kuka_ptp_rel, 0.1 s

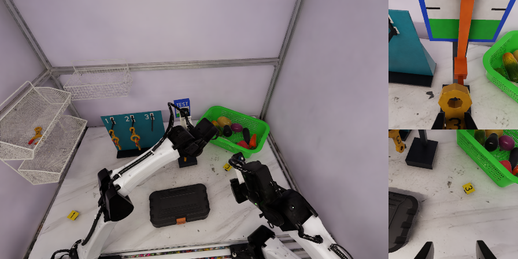R joints 28 34 49 -58 14 4, 188 -240 225, 72 13 -68, 28 -95 12, 42. L joints -57 131 140 -67 -52 -51, 395 -64 260, 84 15 -53, 17 -99 0, 15. Camera -126 -65 822, 69 -5 -72, -8 -100 -1

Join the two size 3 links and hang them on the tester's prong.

R: GRIP(42.3)
L: PTP_REL {A1 -0.08, A2 0.04, A3 -0.62, A4 0.39, A5 0.12, A6 0.07}
L: GRIP(0.0)
